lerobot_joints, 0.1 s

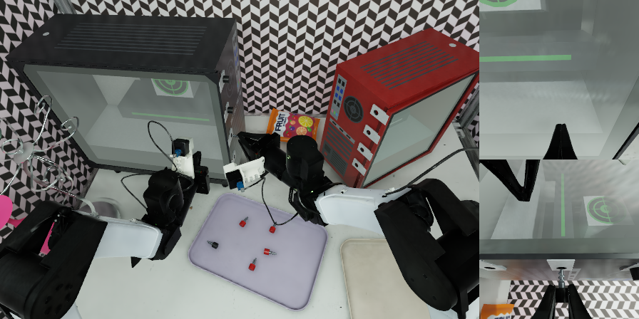R joints 32 121 72 49 -14 -90, 487 55 198, 69 73 -2, 2 1 100, 13. L joints -20 106 40 60 -11 -1, 470 169 151, 98 -16 -12, -16 -99 0, 0. Camera 2 -2 725, 62 9 -78, 5 -100 -8
{"right_j1.pos": 31.9, "right_j2.pos": 121.3, "right_j3.pos": 71.6, "right_j4.pos": 49.0, "right_j5.pos": -14.3, "right_j6.pos": -90.1, "right_grip.pos": 14, "left_j1.pos": -19.7, "left_j2.pos": 106.4, "left_j3.pos": 40.5, "left_j4.pos": 59.9, "left_j5.pos": -10.6, "left_j6.pos": -1.0, "left_grip.pos": 0}

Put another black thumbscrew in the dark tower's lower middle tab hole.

{"right_j1.pos": 32.2, "right_j2.pos": 121.5, "right_j3.pos": 72.2, "right_j4.pos": 48.7, "right_j5.pos": -14.0, "right_j6.pos": -90.1, "right_grip.pos": 6, "left_j1.pos": -19.6, "left_j2.pos": 106.8, "left_j3.pos": 41.2, "left_j4.pos": 59.7, "left_j5.pos": -10.7, "left_j6.pos": -0.9, "left_grip.pos": 0}
